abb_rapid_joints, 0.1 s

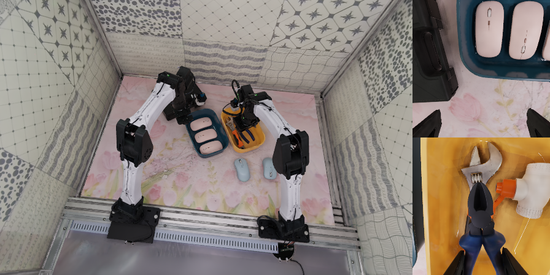R joints 24 127 112 -68 -1 -11, 422 -117 89, 9 6 -99, 56 -83 0, 42. L joints -19 122 120 -79 -1 44, 421 161 163, 15 -5 -99, -88 -46 -11, 92. Camera -117 20 983, 47 3 -88, 10 -99 2
T_ROB_R: MoveAbsJ [23.9,127.0,112.5,-68.1,-1.0,-10.5], vmax, fine, tool0;
T_ROB_R: g_MoveTo 41.9;
T_ROB_L: MoveAbsJ [-19.2,122.4,120.3,-78.7,-1.0,43.5], vmax, fine, tool0;
T_ROB_L: g_MoveTo 92.0;

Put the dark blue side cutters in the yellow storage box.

T_ROB_R: MoveAbsJ [23.7,128.8,108.6,-62.6,-1.5,-14.1], vmax, fine, tool0;
T_ROB_R: g_MoveTo 0.0;
T_ROB_L: g_MoveTo 93.0;
